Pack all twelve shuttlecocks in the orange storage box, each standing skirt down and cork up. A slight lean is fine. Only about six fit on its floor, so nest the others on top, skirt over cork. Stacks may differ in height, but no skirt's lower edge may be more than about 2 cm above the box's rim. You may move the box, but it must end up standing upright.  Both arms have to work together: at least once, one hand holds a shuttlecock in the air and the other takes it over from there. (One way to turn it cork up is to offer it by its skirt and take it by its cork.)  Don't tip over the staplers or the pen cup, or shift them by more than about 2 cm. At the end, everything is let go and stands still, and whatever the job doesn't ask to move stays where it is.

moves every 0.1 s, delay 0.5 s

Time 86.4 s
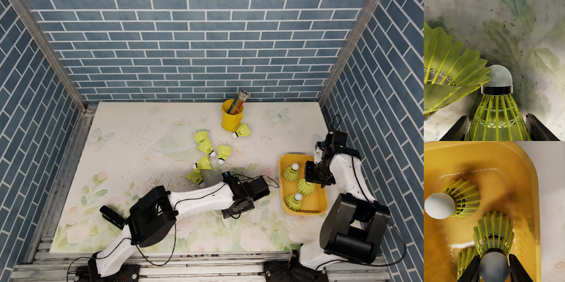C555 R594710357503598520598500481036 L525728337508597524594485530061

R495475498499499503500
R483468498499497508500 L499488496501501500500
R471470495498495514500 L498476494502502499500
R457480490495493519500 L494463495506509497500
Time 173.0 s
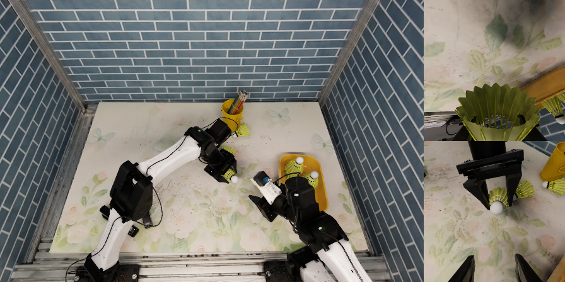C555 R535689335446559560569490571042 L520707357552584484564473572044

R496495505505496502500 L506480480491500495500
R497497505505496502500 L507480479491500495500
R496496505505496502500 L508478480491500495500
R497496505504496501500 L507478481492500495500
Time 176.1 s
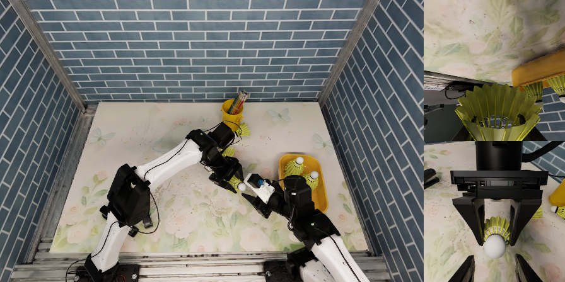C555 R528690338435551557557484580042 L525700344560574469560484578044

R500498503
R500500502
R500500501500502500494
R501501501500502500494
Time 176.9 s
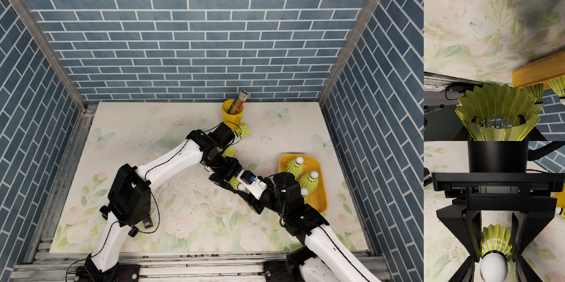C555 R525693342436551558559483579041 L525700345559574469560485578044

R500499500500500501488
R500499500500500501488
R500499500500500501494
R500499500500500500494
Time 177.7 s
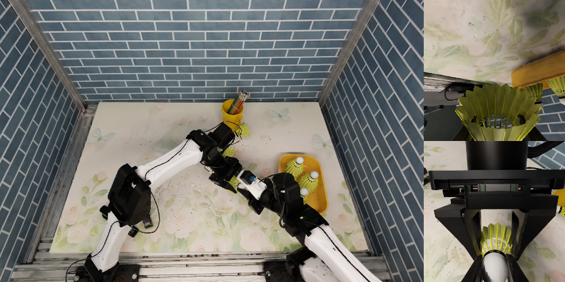C555 R525693343437551559560483579025 L525700345559574469560484578044

L500500500499500500540
L499500500499500500540
L500500499499500500527
L500500499499500500505
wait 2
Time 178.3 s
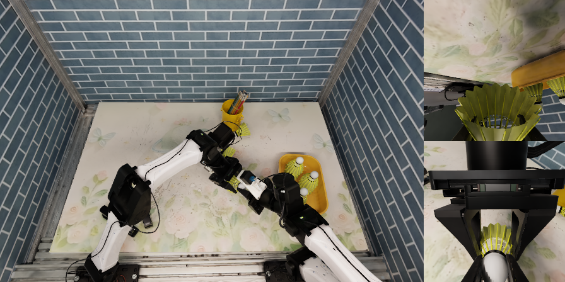C555 R525693343437551559560484578025 L525700345559574469560484578053

hold
hold
L495492503
L489485505
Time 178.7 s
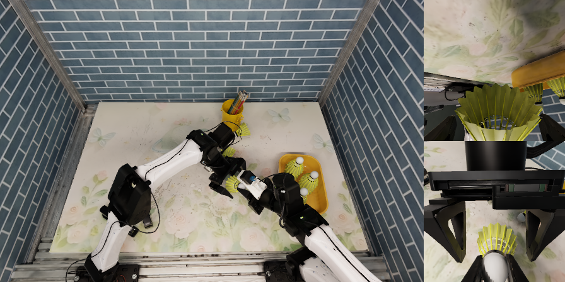C555 R525693343437551559560484578025 L525701345559574469560485578087

R505494495 L482479512502502499500
R511489490 L475476519505502499500
R519479489497505500500 L475485527511506499494
R524471490492510499500 L478496530515509500494
R519478492490509499500 L484505523513509501488
R523483496486512498500 L488514524515510502488
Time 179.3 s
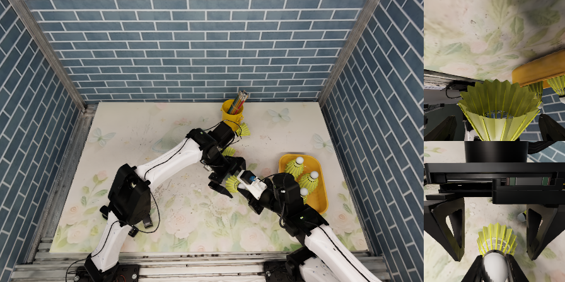C555 R526693342437551559560484578025 L524698345559574469560485578087

R529489499483515497500 L489518527518511502492
R526493501485513498500 L491514524516509502500
R529496503484515498500 L492515528519510502500
R534501503482516498500 L494515532522511501500
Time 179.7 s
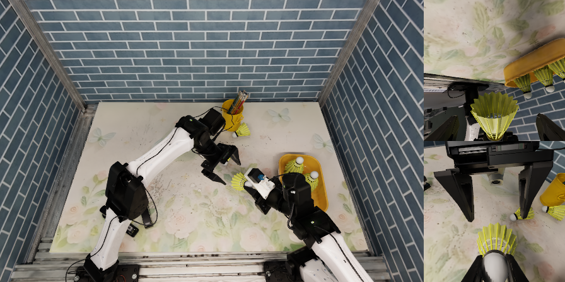C555 R530683341440549563564483575025 L519692354561575474562475574080

R540500506481519498500 L495518536525513502500
R542500506482519499500 L495520539527514502500
R541505504482518499500 L495518540528514503500
R540508503482518500500 L495517540529514503500
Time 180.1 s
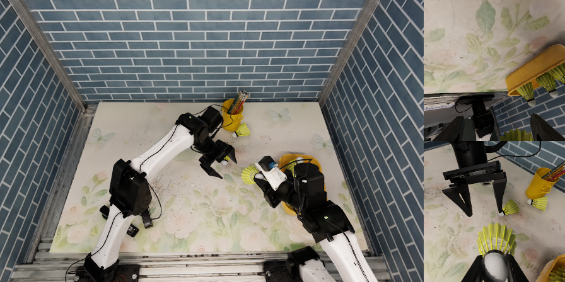C555 R538675342448554566573488567025 L516697360558578477569468564070

R538508503482517500500 L496514539529515503500
R539508504482518500500 L497513539529515504500
R539505504483518499500 L497514537528515505500
R540506504483519499500 L497514536528515506500
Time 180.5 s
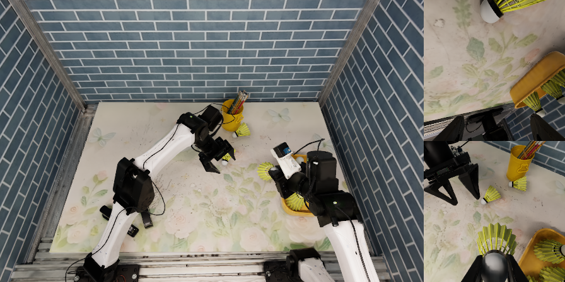C555 R551672347463565567585495552025 L515702367554583485577458549070

R540509504483520499500 L497512534529515506500
R541510503483520499500 L497511533529515507500
R540512503483521499500 L496513529528515509500
R538513502483520499500 L497509526527515509500
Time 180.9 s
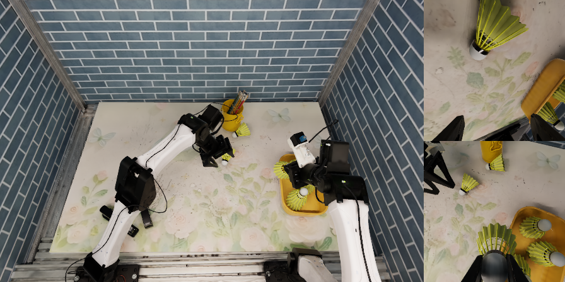C555 R564674351476575561594502534025 L514707375551586496584452527070

R527512499487515499500 L498505522521511507500
R524512497488514500500 L499502518519510506500
R521511496489513500500 L501500515518509506500
R521510499489512500500 L501502512517509506500
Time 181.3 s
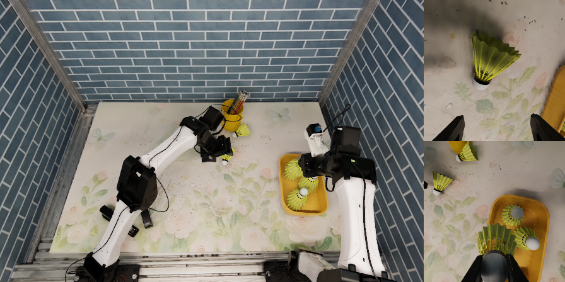C555 R577674355489584554599503515025 L513712382546588508589454504070

R518511499490511500500 L501500510516508505500
R513510496492508500500 L502496510513506503500
R511508495493507500500 L502491510513505502500
R510507495493507500500 L502487511513504502500
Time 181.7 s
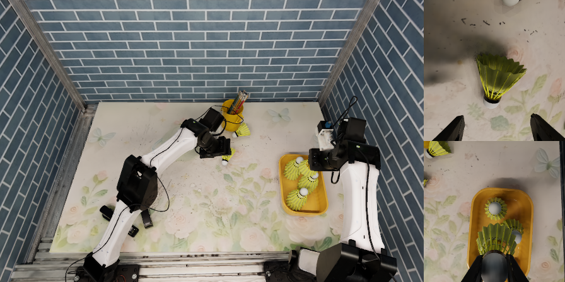C555 R585677357497589546600503500025 L512715387542589517591460487070

R510508497493507500500 L502488509513504502500
R511509497492507500500 L502488507512504502500
R511509496493507500500 L502487507512504502500
R510507496493507500500 L502483508512503501500
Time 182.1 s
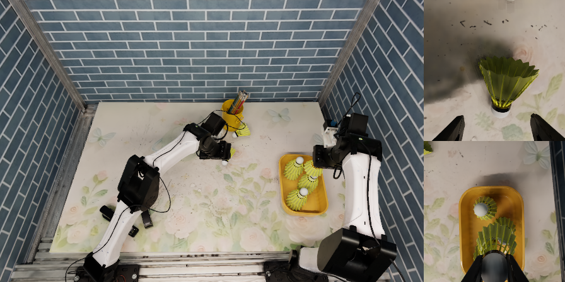C555 R590679359501591540600502492025 L512720387538590520592467477070

R507506495494505500500 L502481509511502500500
R505505495495504501500 L502480508510502499500
R503505494495503501500 L502478508509501498500
R503504494496503501500 L502478507509501498500
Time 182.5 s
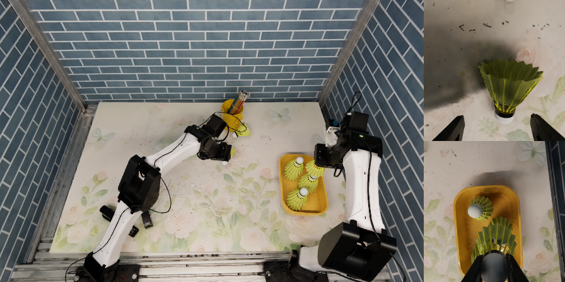C555 R592680360503593538599502487025 L512722387536591523592471472070

R502504494496502501500 L503479507508500498500
R502504494496502501500 L503483506506500498500
R501504495496502500500 L502492503503500499500
R501503497497501500500
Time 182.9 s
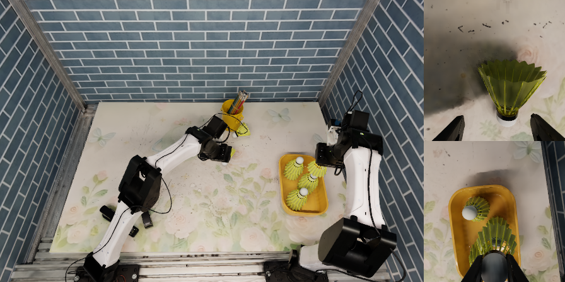C555 R594681360505593536599501484025 L512722388535591524591473470070

R500502498 L499505499
L499505499
L499505499
L499505499
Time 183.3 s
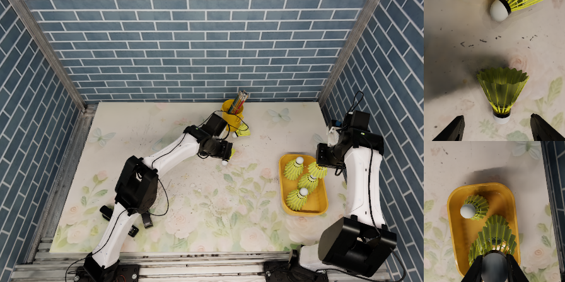C555 R594681359505594534599501483025 L512716390536588531591474467070

L499504499
L499504499
L499504499
L499504499
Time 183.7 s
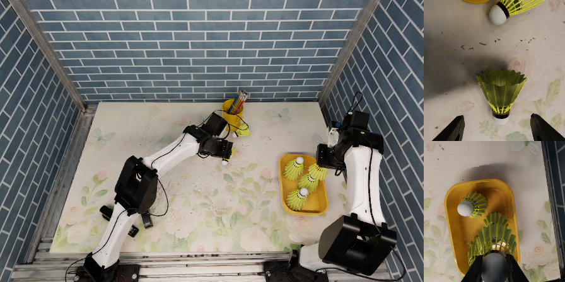C555 R595682358505595532598501482025 L512716390537588532591474467070

L499504499
R500512500505500499500 L506514501498501501500
R500524500509500498500 L513523503498502501500
R499534499508500498500 L517531506
R501532504508500498500 L517535506
R504523511508500498500 L514528506
R504518511507500498500 L512518508
R504508509506500499500 L510507507
R503503507505500499500 L508502505
R502500504504500499500 L506502504
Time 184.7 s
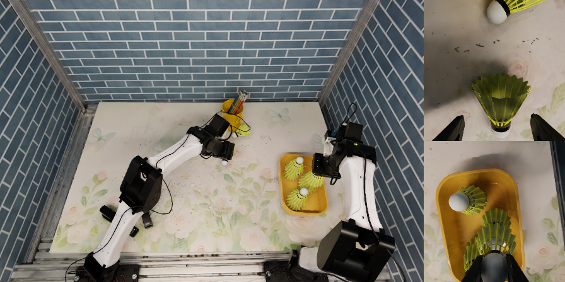C555 R594691355506594533598501482025 L515722391536588530591475467070

R501502502 L506503503
R500502501 L506503503501500499494
R500502500 L506503503501500499494
L506502503501500499488
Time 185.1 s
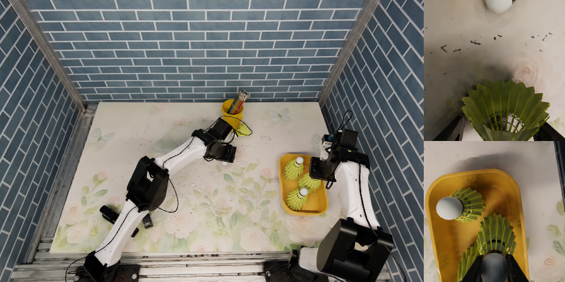C555 R594697357507593536598500482025 L517728392535589529591475466070

L504502501500500499488
L502500501500500499488
L500500501500500499488
L500500501500500500488
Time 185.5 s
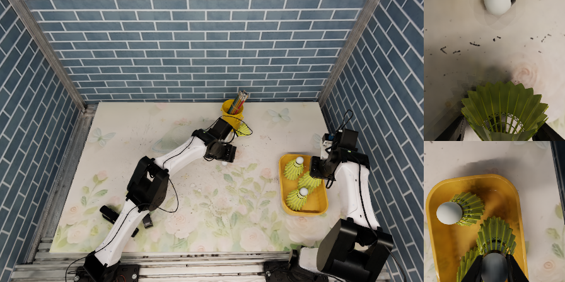C555 R595697358507592538598500482025 L517728392535589529591475466066

R499502499 L499500501500499500488
L499500500499499500488
L499501500499500500494
L499501500499500500494
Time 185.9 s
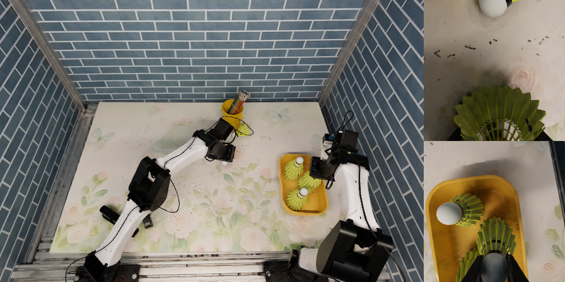C555 R595697358508592539598499482025 L518728393536589530590475466049

R499501499499500501519 L498501499499500500494
R499501499499500501519 L498501499499500500504
R500501500499500501512 L499501499
R499500500 L499501498
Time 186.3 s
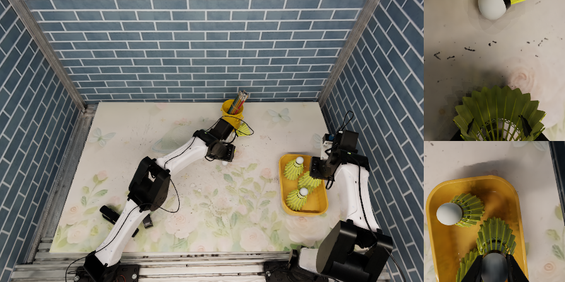C555 R595697358508592539598500482025 L519728393536588530590475466047

L499501498
L499501499
R498487500501499500500 L499501498
R498474500502498500500
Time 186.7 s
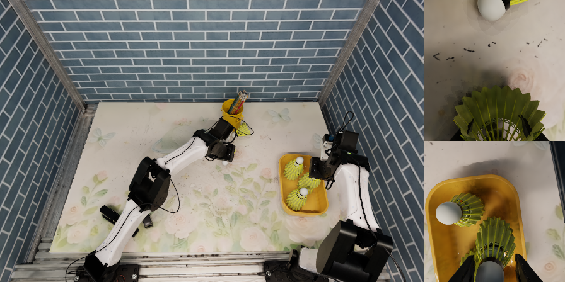C555 R595697358507592539598500482042 L519728393536588530590474466047

R486467497506492500500 L494489494499499501500
R475465493509487500500 L488477490498498500500
R464474486511483500500 L486467480492494499500
R458481484512481500500 L487457472486490498500
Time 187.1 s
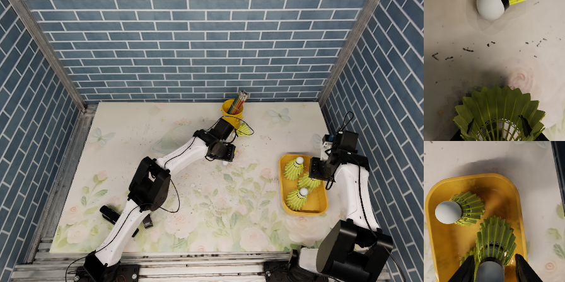C555 R594697358507592538598500482042 L519728393537588530590474465047

R455492483511480501500 L494453467483486496500
R456496485510480501500 L499452464482484495500
R459496488511480501500 L502455462481483494500
R460495490513480500500 L506458458481483494500
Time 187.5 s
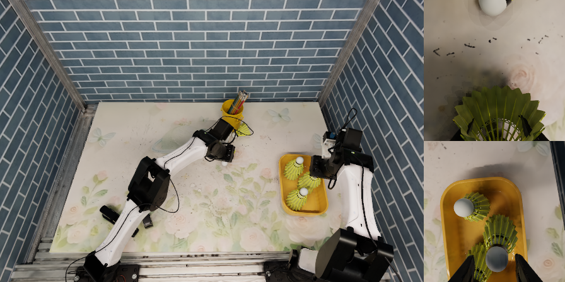C555 R591690357504590543599502487042 L518728391536589528591474467047

R462494492515481500500 L508462458480483494500
R462493493515481500500 L509464459480483494500
R463492494516481501500 L509465462480483493500
R464491495516481501500 L508466463480482493500
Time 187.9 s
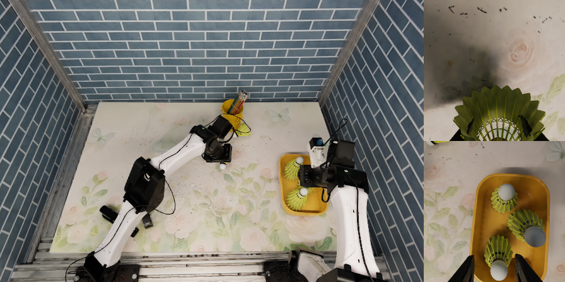C555 R578688350494586551600504506042 L515721383534593517594469484047

R464492494515481501500 L508465465480482493500
R465491494516481501500 L507467465480482494500
R466491495516481501500 L506471465479483494500
R467491495516481501500 L505474465479483495500
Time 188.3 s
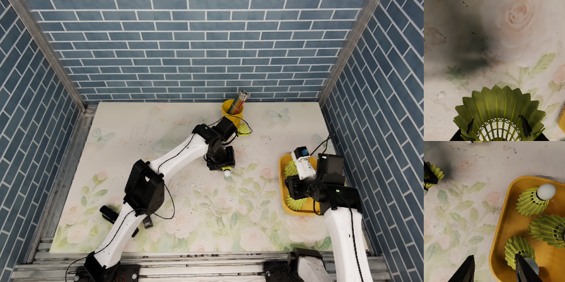C555 R566688344482580557597504525042 L518717372535594503593465507047

R467491495516481501500 L505475466478483495500
R468491495516481501500 L506474468478483495500
R468491497516482502500 L507474470478483494500
R471490499516483502500 L506474473480484494500
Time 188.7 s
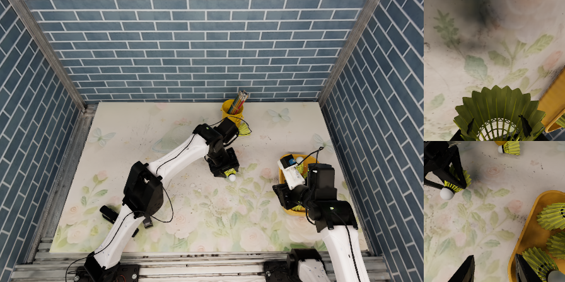C555 R555688340469573561590502543042 L521712363541591492588463530047

R478491501514487502500 L506476480485488494500
R481490504514489502500 L507475484488490494500
R482490505513489502500 L507476487490491494500
R482491505512489502500 L505478486490491494500
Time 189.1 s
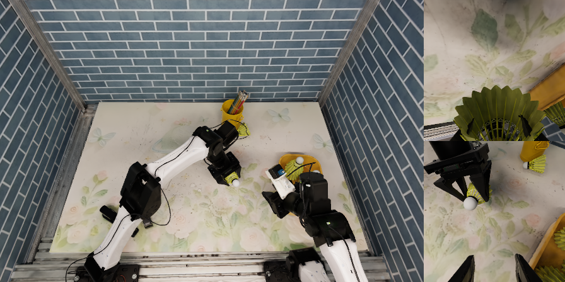C555 R546688336457565562580497559042 L522710355545587480580470552047

R484491505512490502500 L504478487491492495500
R487491504510492501500 L504478490494495495500
R488493505509493501500 L505478492495496495500
R489493507509493502500 L504479491494495495500
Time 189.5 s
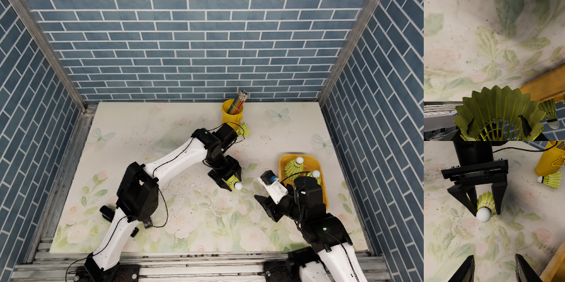C555 R540688335448560561572493569042 L523708350551582472571478566047

R489496508509492502500 L503480489493495495500
R489496508509492502500 L503479490494495495500
R491493506509494501500 L503479492497497495500
R494490505508496501500 L502479494499498496500
